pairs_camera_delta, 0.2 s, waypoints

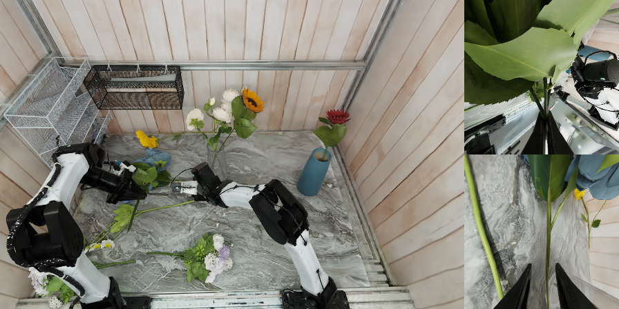R -148 121 996, -49 -1 87, 7 -100 2, 37. L -290 131 798, 73 44 53, 66 -68 -34, 6. Camera 901, 0 -63 -77

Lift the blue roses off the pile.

R: position x=-7 y=-5 z=+10 rotation rx=+0.2 ry=-0.4 rz=+0.5 grip=-1 | L: position x=+0 y=+0 z=+0 grip=-6
